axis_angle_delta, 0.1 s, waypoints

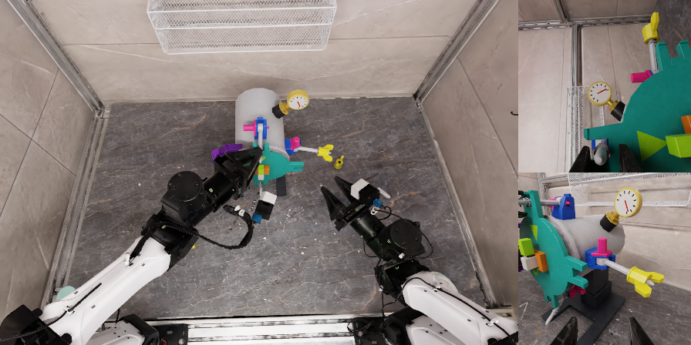R 312 -154 206, 83 56 3, 56 -83 0, 40. L 351 25 291, 68 -73 -5, 1 7 -100, 21. Camera 33 30 838, 45 -2 -89, -4 -100 0

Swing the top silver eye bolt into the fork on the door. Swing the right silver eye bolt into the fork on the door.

right position: 1.0 -0.8 0.0; rotation: -0.79 -0.61 0.03 26.7; gripper: 4.0
left position: 1.0 0.0 -0.1; rotation: 0.14 0.84 -0.52 0.5; gripper: 2.0
